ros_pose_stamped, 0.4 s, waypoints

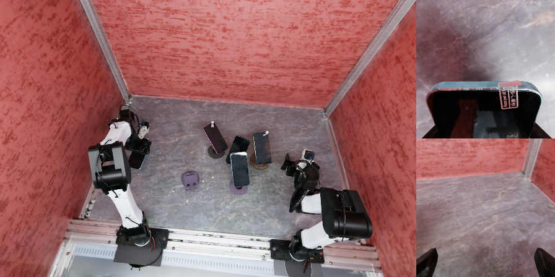R 369 -335 89, 95 -16 -27, -17 -99 -1, 95. L 370 396 47, 12 -3 -99, -20 -98 1, 72. Camera -119 45 961, 54 3 -84, 8 -100 1
right_pose: {position: {x: 0.3685, y: -0.3351, z: 0.0893}, orientation: {x: 0.794, y: -0.068, z: 0.602, w: 0.047}}
right_gripper: {position: 0.0951}
left_pose: {position: {x: 0.3702, y: 0.3963, z: 0.0467}, orientation: {x: 0.993, y: -0.103, z: 0.062, w: 0.009}}
left_gripper: {position: 0.0718}

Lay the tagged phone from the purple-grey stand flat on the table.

right_pose: {position: {x: 0.3686, y: -0.3351, z: 0.0895}, orientation: {x: 0.794, y: -0.068, z: 0.602, w: 0.047}}
left_pose: {position: {x: 0.3898, y: 0.4055, z: 0.0335}, orientation: {x: 0.991, y: -0.131, z: 0.028, w: 0.010}}
left_gripper: {position: 0.0574}
